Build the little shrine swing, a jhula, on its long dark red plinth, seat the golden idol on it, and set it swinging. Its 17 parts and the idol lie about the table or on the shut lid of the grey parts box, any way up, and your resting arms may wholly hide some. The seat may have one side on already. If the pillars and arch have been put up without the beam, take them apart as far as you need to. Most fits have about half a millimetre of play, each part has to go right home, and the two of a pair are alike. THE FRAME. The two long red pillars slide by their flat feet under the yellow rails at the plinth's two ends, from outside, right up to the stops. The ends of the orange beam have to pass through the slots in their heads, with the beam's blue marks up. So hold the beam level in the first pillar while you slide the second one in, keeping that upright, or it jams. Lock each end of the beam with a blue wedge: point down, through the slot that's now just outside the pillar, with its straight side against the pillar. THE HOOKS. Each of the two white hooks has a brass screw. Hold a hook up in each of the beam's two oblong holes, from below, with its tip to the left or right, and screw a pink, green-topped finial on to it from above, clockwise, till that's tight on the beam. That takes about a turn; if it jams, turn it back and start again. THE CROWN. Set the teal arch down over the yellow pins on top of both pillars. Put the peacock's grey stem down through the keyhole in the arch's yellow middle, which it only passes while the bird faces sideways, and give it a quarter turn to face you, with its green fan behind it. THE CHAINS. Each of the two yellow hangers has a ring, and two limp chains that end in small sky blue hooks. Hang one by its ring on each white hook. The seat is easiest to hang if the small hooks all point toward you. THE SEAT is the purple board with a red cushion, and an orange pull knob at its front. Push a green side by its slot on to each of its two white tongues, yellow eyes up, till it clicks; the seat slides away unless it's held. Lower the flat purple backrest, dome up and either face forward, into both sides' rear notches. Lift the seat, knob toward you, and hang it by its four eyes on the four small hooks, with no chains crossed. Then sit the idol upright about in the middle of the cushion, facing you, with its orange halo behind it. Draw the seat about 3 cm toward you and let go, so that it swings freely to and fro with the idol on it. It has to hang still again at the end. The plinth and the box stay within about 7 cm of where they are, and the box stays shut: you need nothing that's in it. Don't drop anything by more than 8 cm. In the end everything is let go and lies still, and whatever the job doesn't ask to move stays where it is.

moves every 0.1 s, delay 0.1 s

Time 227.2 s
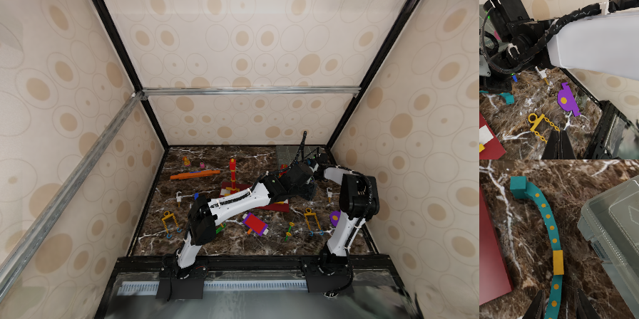C551 R578711389448576538553494585025 L576662340576557530558461428000

L481599483485507526500
L477598480485507526500
L471596479485506527500
L466594479485505527500
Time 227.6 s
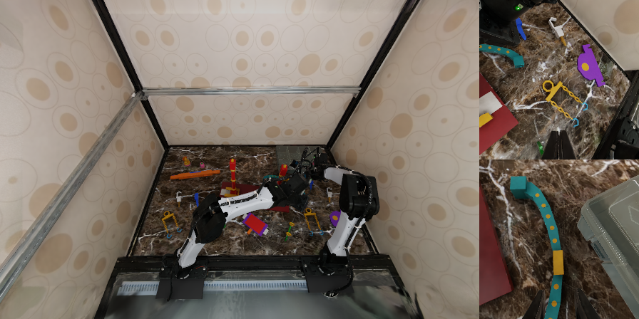C551 R578711389448576538553494585025 L570690336560578518563468429000

L458584486494500530500
L451575493503496532500
L444542507518491532500
L439513520529487531500
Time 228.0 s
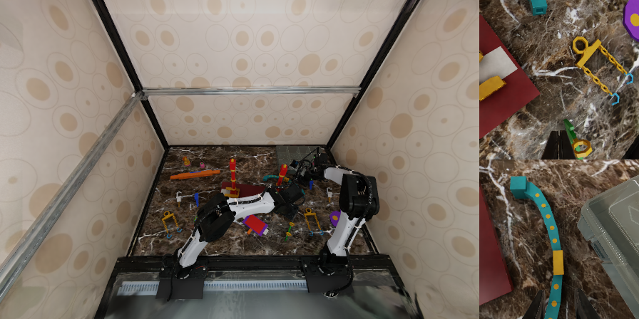C551 R578711389448576538553494585025 L557708337537589525572489432000

L436496520535487530500
L435482520537487529500
L442480517531482520500
L448485514525477513500
